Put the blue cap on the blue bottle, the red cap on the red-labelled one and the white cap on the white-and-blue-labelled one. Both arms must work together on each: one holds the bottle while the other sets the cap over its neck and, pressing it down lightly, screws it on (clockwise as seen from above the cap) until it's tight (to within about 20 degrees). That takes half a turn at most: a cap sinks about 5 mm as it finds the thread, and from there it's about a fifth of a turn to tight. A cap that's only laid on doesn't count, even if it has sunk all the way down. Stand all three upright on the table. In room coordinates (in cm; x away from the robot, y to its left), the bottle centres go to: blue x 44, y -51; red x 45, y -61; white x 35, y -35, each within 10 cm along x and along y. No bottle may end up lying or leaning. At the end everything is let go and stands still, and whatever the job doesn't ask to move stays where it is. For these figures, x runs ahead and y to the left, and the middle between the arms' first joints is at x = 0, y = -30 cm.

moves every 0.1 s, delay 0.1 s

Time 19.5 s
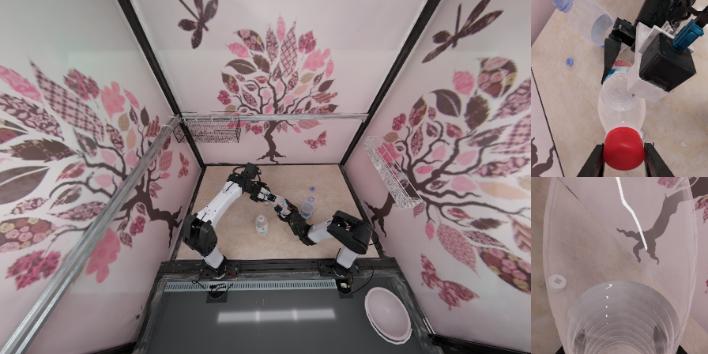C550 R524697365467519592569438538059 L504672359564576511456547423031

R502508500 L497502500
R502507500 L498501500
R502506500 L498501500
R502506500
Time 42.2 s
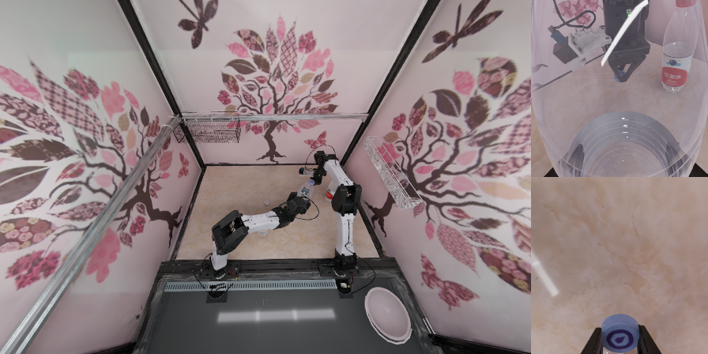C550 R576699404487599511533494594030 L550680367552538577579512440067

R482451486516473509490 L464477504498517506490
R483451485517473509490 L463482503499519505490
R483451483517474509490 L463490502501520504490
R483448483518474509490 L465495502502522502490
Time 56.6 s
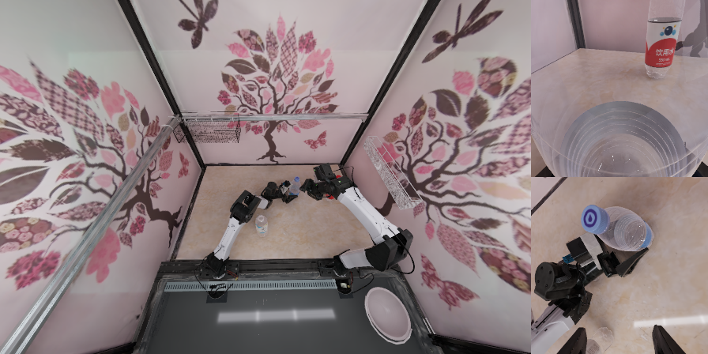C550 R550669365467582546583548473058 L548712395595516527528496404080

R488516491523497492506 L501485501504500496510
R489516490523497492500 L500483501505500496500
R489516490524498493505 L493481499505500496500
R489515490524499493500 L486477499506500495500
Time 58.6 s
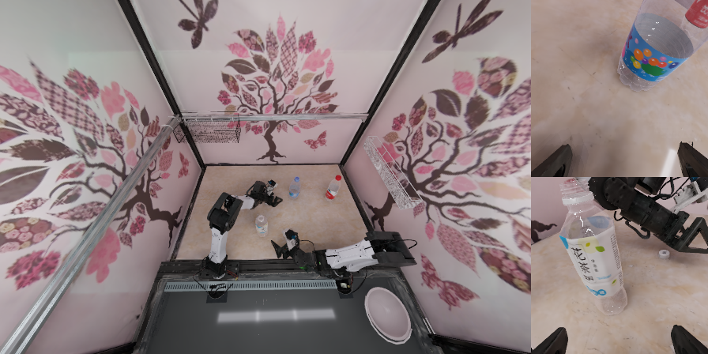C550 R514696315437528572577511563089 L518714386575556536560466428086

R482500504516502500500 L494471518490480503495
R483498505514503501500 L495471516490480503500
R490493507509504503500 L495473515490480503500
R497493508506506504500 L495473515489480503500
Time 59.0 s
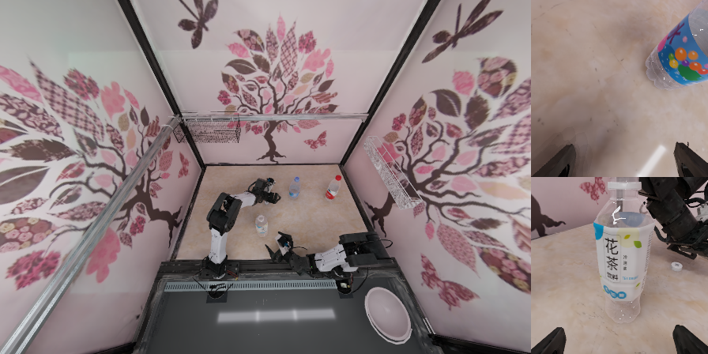C550 R507698313434520572573499568091 L514715388562568538576461448081

R503496509503507503500 L495474515489479503495
R505500509502507501500 L495477514489479504495
R506504509502507499500 L495483511488479504495
R506506509502507499500 L495490509487478505500
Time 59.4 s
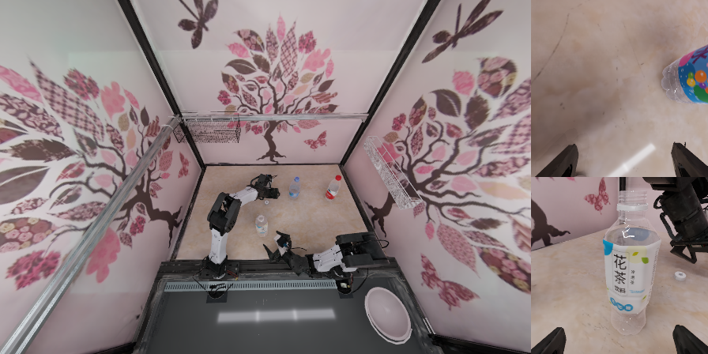C550 R505696313433516572573501568091 L512711390550578538586460469076

R506505508501506499500 L494495507486478505500
R505503506501505499500 L494495506486477505500
R503500504500503500500 L493493504487476504495
R501500503 L493492503488476504495
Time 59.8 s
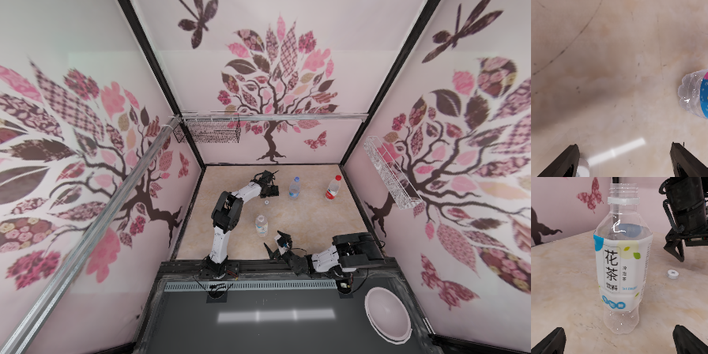C550 R506697315436515575576498565091 L511712390537587532593463494074

L493492501488475504495
L493492500489475504500
L492492498489474504495
L491492496490474504500
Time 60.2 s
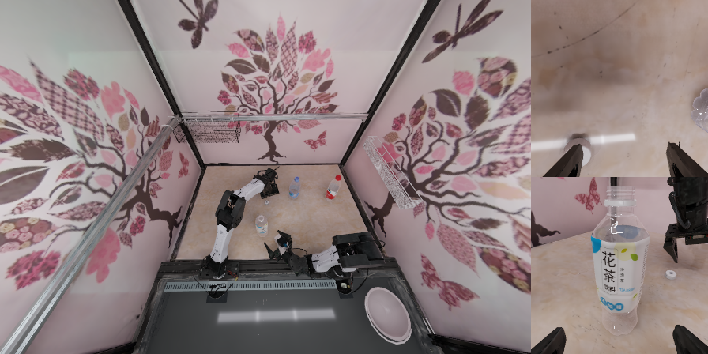C550 R506697315437515576577499564091 L509712389525593526593470520068

L491492496490473504500
L491493496491473504500
L491493495491473504495
L490493494491473504495
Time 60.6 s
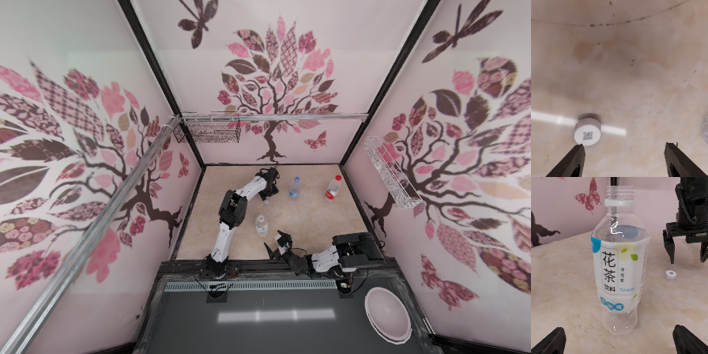C550 R506697315437515576577499564091 L506712386514597518587479545064

L490493494491473504495
L491493494491474504500
L493493496494480503500
L493494496495483503500
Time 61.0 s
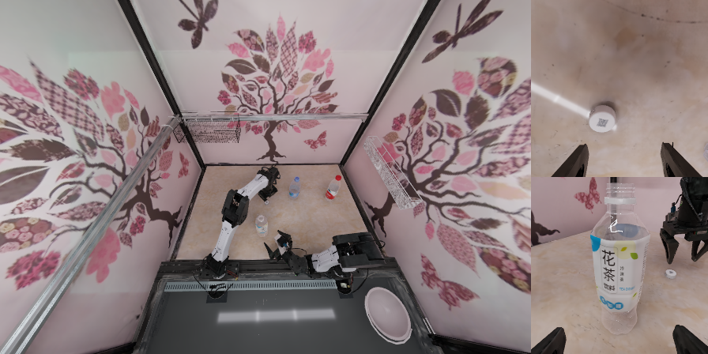C550 R506697315437516576577498564091 L504712384507599509574489566059

L493494497496484503500
L494493498496483503500
L494493498496482503495
L493493497495482503495
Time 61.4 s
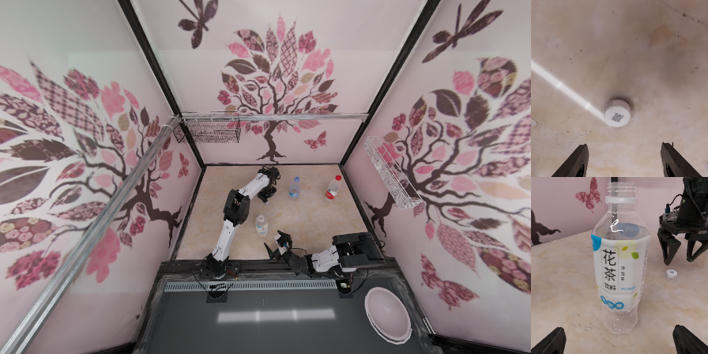C550 R506697315437516576576498564091 L502712381503600502564497577058

L495493499497487502500
L497494501499491501500
L498494503501495500500
L499493505502497500500
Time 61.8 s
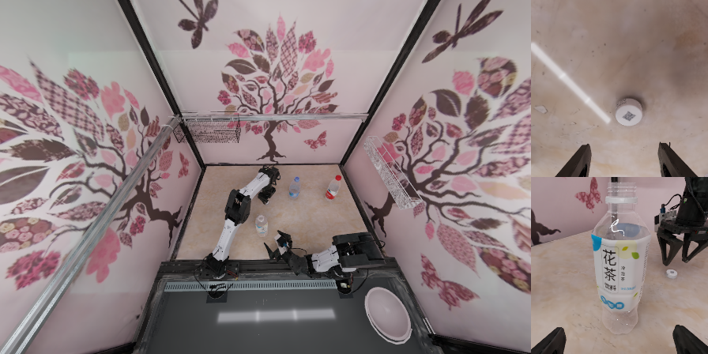C550 R506697315437516576576498564091 L501712379500600497555503584055

L500493506502498499500
L500493506503498499500
L500495506503498499500
L499496504
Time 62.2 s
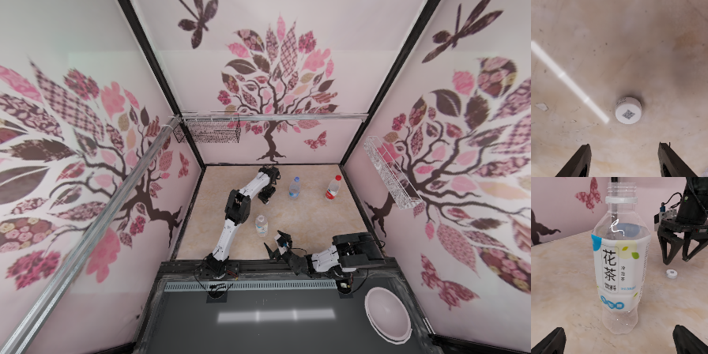C550 R506697315437516576576498564091 L501712379500600497554503584055

L499497504
L500497504
L501497503
L501497503
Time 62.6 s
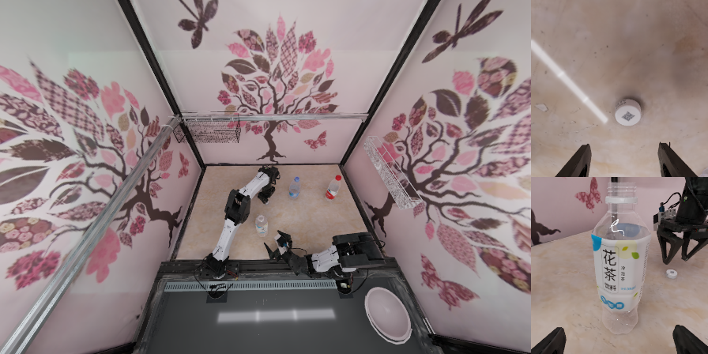C550 R506697315437516576576498564091 L500712380500600497552502585055

L501497502
L501497501
L500497500
L500497500
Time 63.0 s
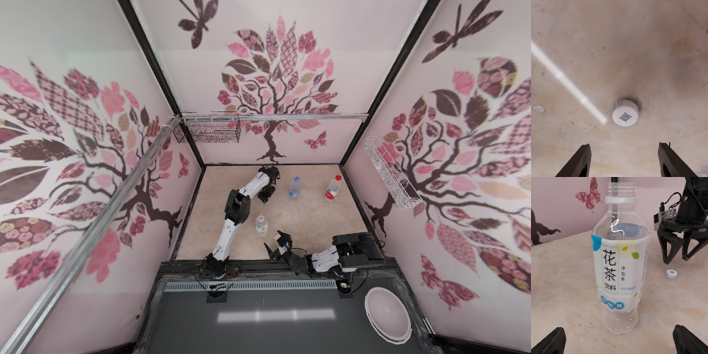C550 R506697315437516576576498564091 L500712380500600499552501585055

L500497500
L500497499
L500497499
L500497499
L500498499
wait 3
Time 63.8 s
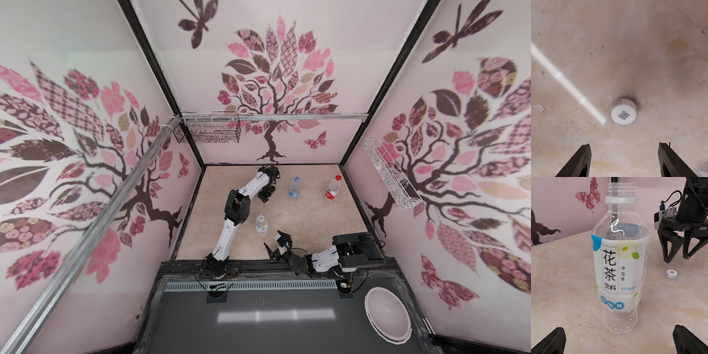C550 R506697315437516576576498564091 L501711381500600499552500585055

hold
hold
hold
hold
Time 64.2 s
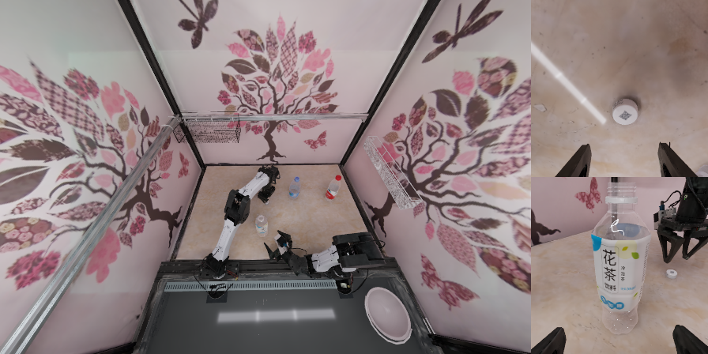C550 R506697315437516576576498564091 L500711380500600499552501585055

hold
R496503505501500501500 L501508501
R492506511502500502500 L502515501
R486511519503500502500 L502523501
R481513522504499503500 L503527501
R477509522504497504500 L503526502
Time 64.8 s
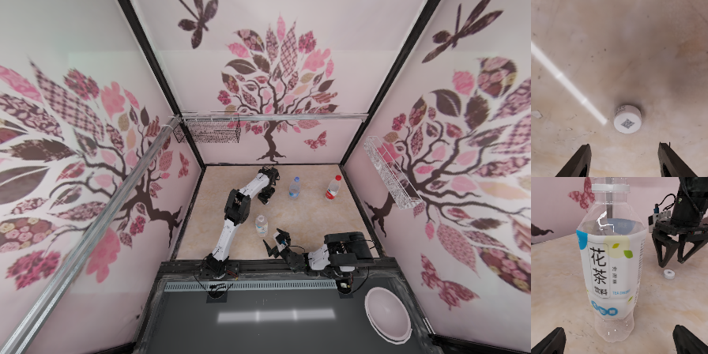C550 R505700320439515578579498562091 L500715380500600498552502585055

R476504519503496504500 L504521504
R480500513502496503500 L504516505
R483500509502496502500 L504513504
R486504507502496500500 L502513501
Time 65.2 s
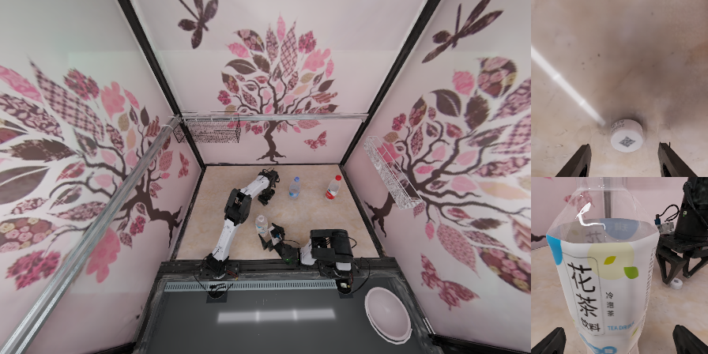C550 R498702328439511578579500561091 L500720380500600500552500585055

R489508507501497498500 L502512499
R490507507501497498500 L501512499
R492507505501497498500 L501511499
R492509504501498497500 L500511499
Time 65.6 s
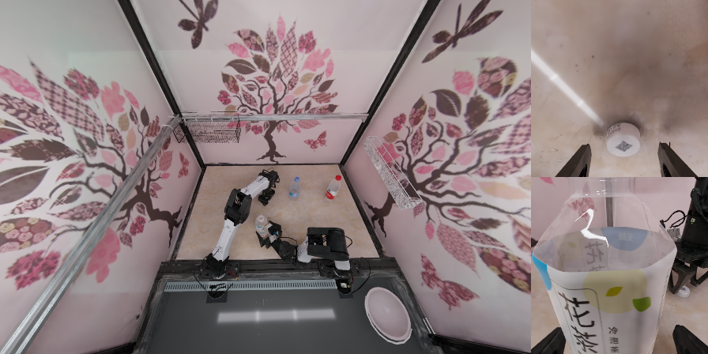C550 R495701331438509578578501562091 L501720381501600501552499585055

R493509503500498497500 L500510498
R493508504500498497500 L500510498
R495509504500498497500 L501510498
R497511502500498496500 L500509498
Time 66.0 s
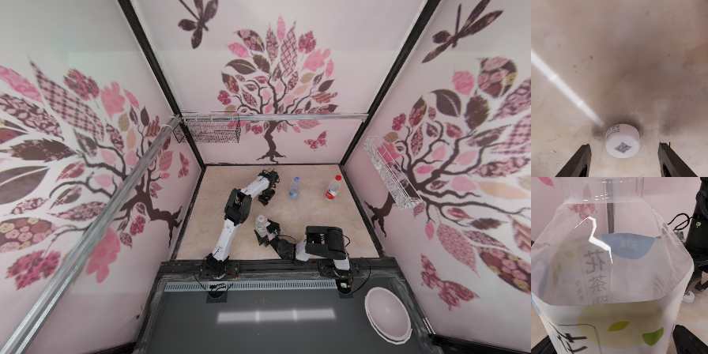C550 R493701333438508578578502563091 L501721381501600501552499585055

R498512499500498495500 L500509499
R498512497500498496500 L500508499
R499511498500498496500 L500506499
R499511498500498496500
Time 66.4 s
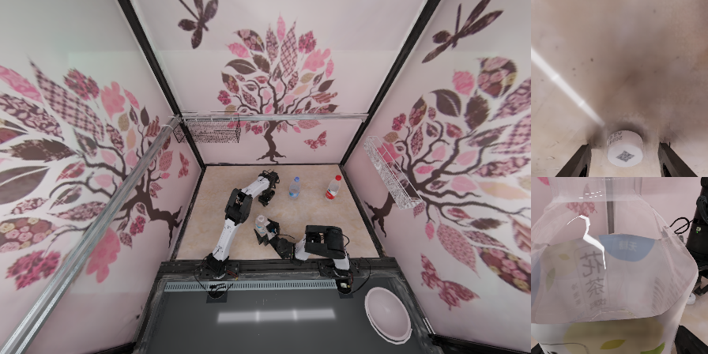C550 R492702333437509577578502563091 L500723381500600499552501585055

R499508498500499497500
R500505498 L501498501
R500503499 L501498501
L501498501
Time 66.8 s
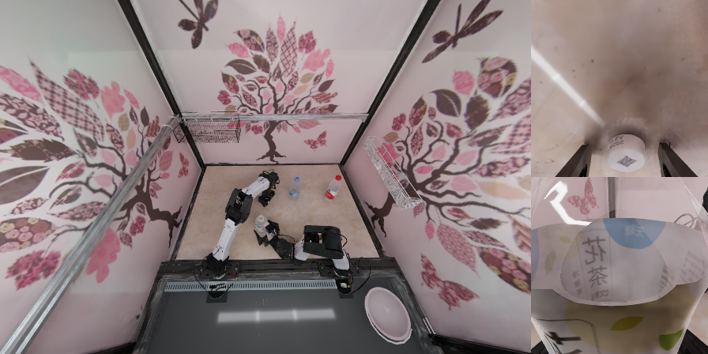C550 R492704333437510577577500564091 L500724381500600499552501585055

L501498501
L501498501
hold
hold
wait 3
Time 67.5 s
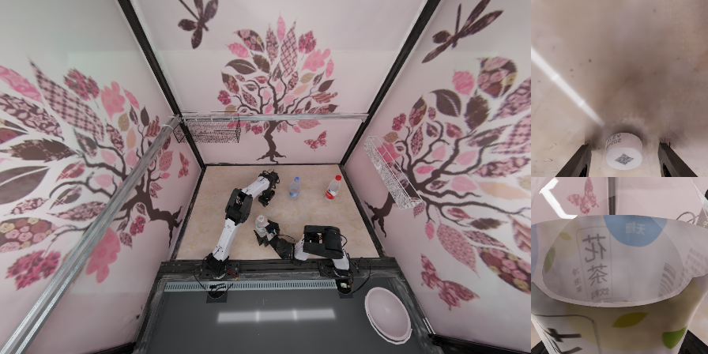C550 R492704333437511577577499564091 L501723381500600499552500585055

R500500500500500500492 L500500499499500500492
R500500500500500500492 L500500499499500500492
R500500500500500500484 L499500499499500500484
R500500500500500500484 L499502498499500501484
R500500500500500500484 L498502497499500501484
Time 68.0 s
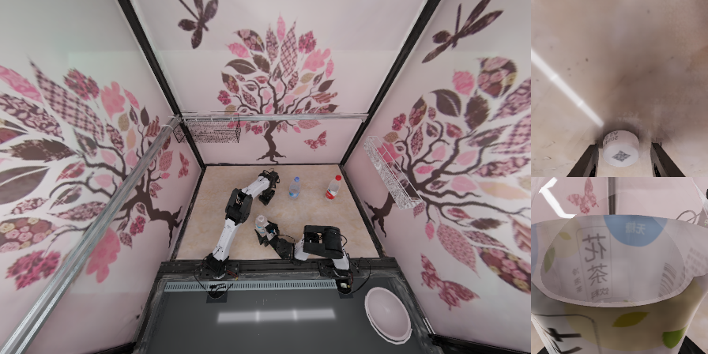C550 R492704333437511577577499564075 L501723381501600500552500585038

R500500500500500500484 L499502498499500501484
R500500500500500500484 L499502498499500501484
R500500500500500500484 L499502498499500501484
R500500500500500500484 L499502499499500500492
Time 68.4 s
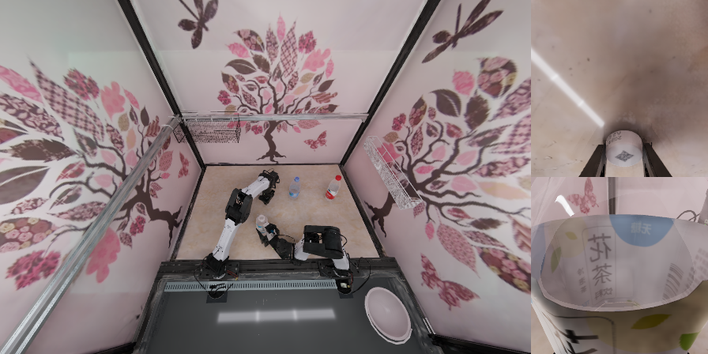C550 R492704333437511577577499564060 L501723381500600500552500585029

R500500500500500500484 L499502499499500500492
R500500500500500500492 L499502499499500500492
R500500500500500500492 L499502499
R500492500500500500492 L499493498
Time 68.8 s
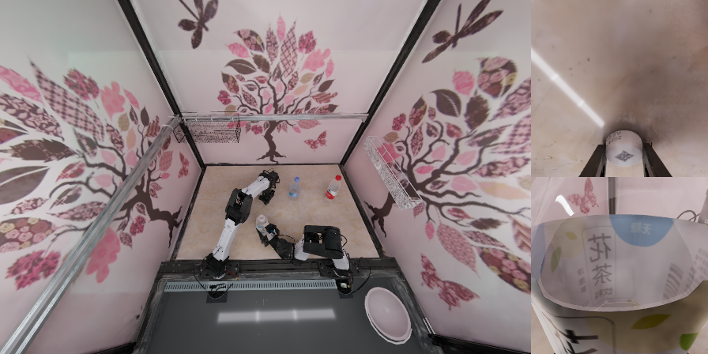C550 R492704333437511577577499564060 L501723381500600500552500585029

R500483500 L499484498
R505474504501500499490 L499467496501500498490
R509465509502500499490 L500452496503499495490
R514467513503501499490 L499443492505498491490
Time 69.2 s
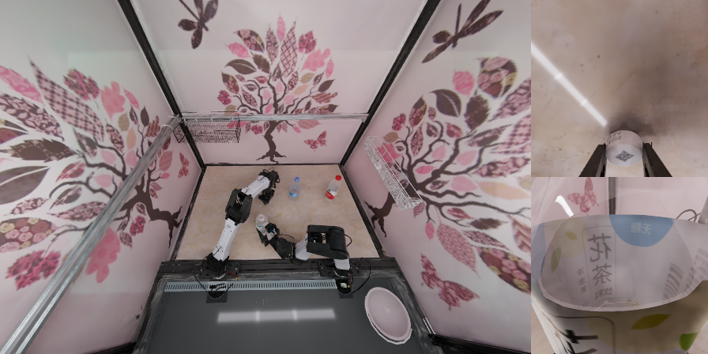C550 R492701333437511577577498564060 L500720380499600497552503585029

R520478518504502496490 L500432492508498488490
R521489517504501494490 L501430491510498486490
R522493517504501493490 L499435490509497486490
R522491517504501495490 L497442489507497486490
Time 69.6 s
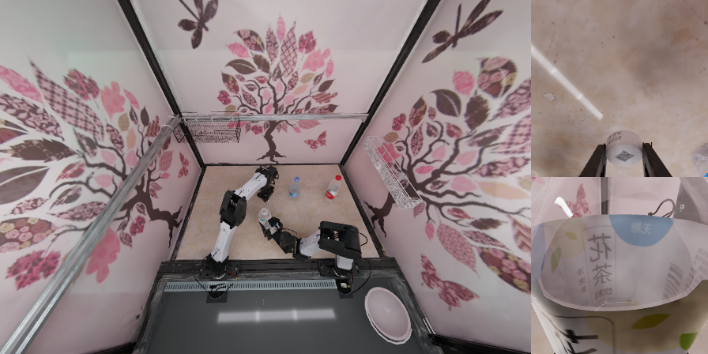C550 R498694339440511579579494561060 L500705377507600502551495586029

R522489517505501496490 L497447490506496487490
R522491517505501496490 L497446489507496486490
R522492518505500496490 L497444487508497486490
R521491517506500496490 L497444487508497486490
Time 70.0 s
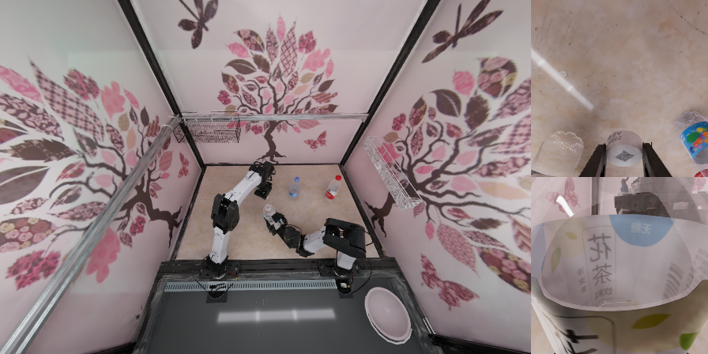C550 R504694345443513581580486559060 L499692373516598507548486587029

R521489518506500497490 L497442488509497485490
R520488517507500497490 L497443488509497485490
R519487517508500498490 L497445487508497485490
R521486521509500498490 L497446487508497486490
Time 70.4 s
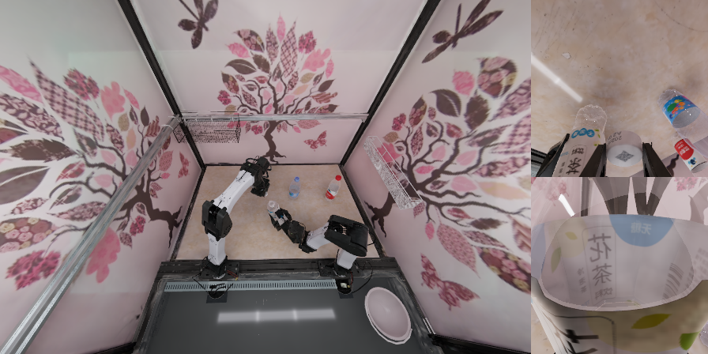C550 R511696352446514583580478556060 L498677370526596514543476587029

R523486525511500498490 L498446487508497486490
R523488529512501497490 L499457492508498488490
R521491530513500496490 L500467496507499490490
R510496529512500494490 L501476499506499493490
